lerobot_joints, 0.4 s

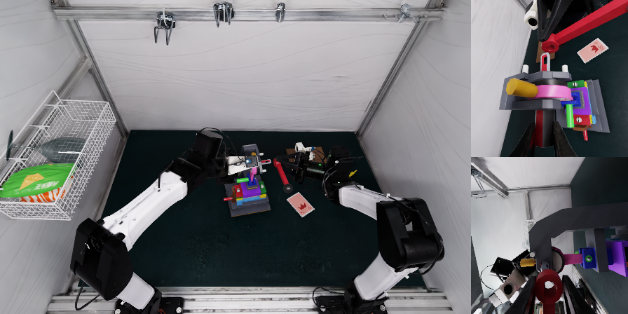R joints 7 97 51 39 -64 87, 390 -102 232, 32 95 -5, -8 -3 -100, 28. L joints -32 88 77 -25 16 56, 365 31 248, 51 -63 -59, -82 -14 -56, 22. Camera -121 56 877, 64 -1 -77, -1 -100 1
{"right_j1.pos": 7.2, "right_j2.pos": 96.7, "right_j3.pos": 51.1, "right_j4.pos": 39.0, "right_j5.pos": -64.1, "right_j6.pos": 87.4, "right_grip.pos": 30, "left_j1.pos": -31.6, "left_j2.pos": 88.1, "left_j3.pos": 76.6, "left_j4.pos": -25.3, "left_j5.pos": 16.0, "left_j6.pos": 56.0, "left_grip.pos": 24}

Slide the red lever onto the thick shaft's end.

{"right_j1.pos": 9.0, "right_j2.pos": 97.0, "right_j3.pos": 51.7, "right_j4.pos": 40.2, "right_j5.pos": -61.8, "right_j6.pos": 89.1, "right_grip.pos": 15, "left_j1.pos": -31.5, "left_j2.pos": 88.9, "left_j3.pos": 76.7, "left_j4.pos": -24.7, "left_j5.pos": 15.9, "left_j6.pos": 55.4, "left_grip.pos": 11}
